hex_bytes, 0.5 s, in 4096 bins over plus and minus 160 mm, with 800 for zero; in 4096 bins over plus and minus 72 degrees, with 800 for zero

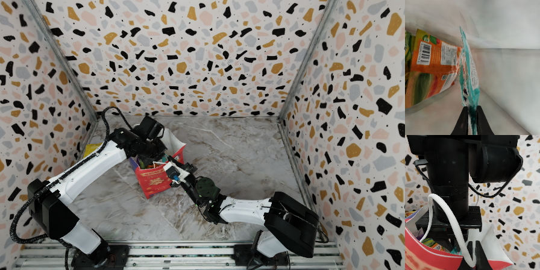R -108 602 385, -64 -19 74, 74 -43 53, 4. L -163 680 453, 22 89 39, 75 -41 52, 11. Camera 888, 1 77 64, 100 -1 0

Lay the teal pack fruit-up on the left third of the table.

800800800800800800FA493C75535D6E87B26A7EA9
